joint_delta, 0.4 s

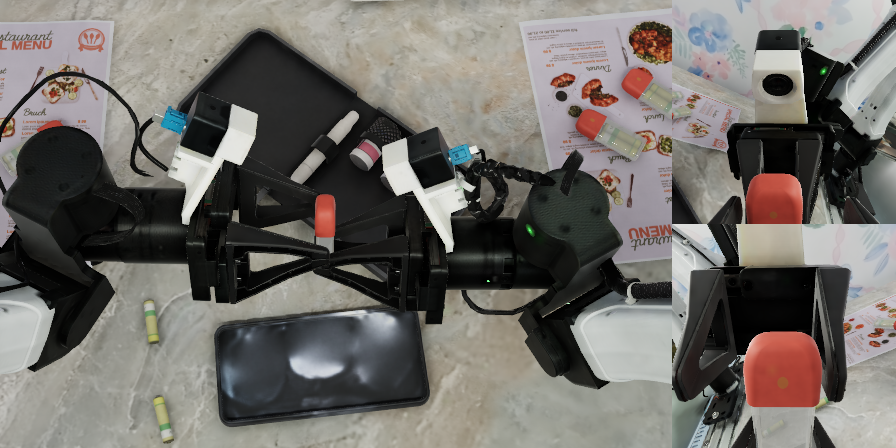R joints 30 99 28 69 -60 25, 237 -3 178, 1 100 -1, 90 -1 -45, 25. L joints -26 90 33 54 64 -22, 244 12 213, -2 -100 -2, -90 1 44, 56. Camera 3 -4 850, 36 0 -93, 0 -100 0

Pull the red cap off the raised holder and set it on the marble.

R500499500499500500475 L501511509508491495501
